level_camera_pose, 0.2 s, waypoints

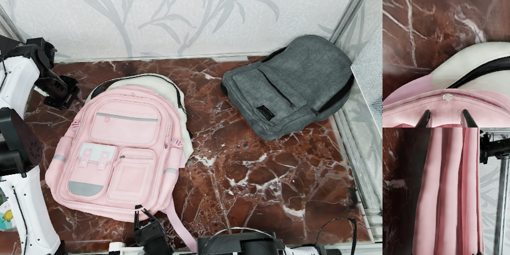R -146 725 144, -46 13 88, -7 -99 11, 41. L -384 705 478, 16 98 10, 38 -16 91, 28. Camera 789, -2 87 48, 100 2 0
R463681286454513588493401511041 L404676369516598510538484591028

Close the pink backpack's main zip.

R463681286454513588493401511001 L404675370516598511538483591027
